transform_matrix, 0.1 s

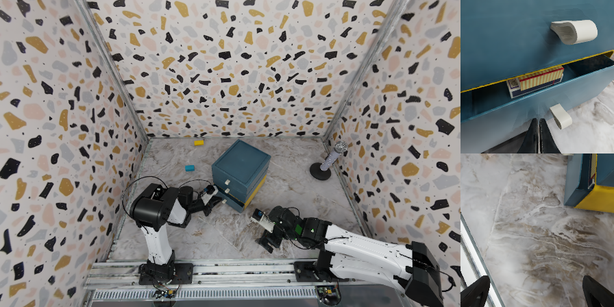R 133 -77 96, 29 49 -82, 87 -50 0, 94. L 301 104 33, 41 -85 -32, -88 -46 8, 5. Camera -121 67 885, 64 -2 -77, -1 -100 1
right matrix: 0.412 0.865 0.285 0.133 0.713 -0.501 0.491 -0.077 0.568 0.001 -0.823 0.096; gripper: 0.094
left matrix: 0.218 -0.884 0.413 0.301 -0.253 -0.460 -0.851 0.104 0.942 0.081 -0.324 0.033; gripper: 0.005

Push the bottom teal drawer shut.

right matrix: 0.413 0.865 0.286 0.133 0.713 -0.503 0.490 -0.077 0.567 0.001 -0.824 0.096
left matrix: 0.146 -0.871 0.470 0.328 -0.226 -0.491 -0.841 0.093 0.963 0.016 -0.269 0.041; gripper: 0.004
